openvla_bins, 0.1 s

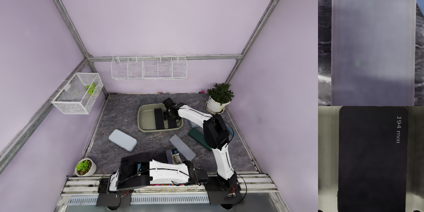R 99 90 891, -1 27 96, 100 -6 3, 80. L 102 377 679, -11 27 96, 97 -17 16, 68. Camera 795, -1 -63 -77

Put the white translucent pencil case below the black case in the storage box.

130 128 112 130 122 122 254 122 114 120 128 130 130 77
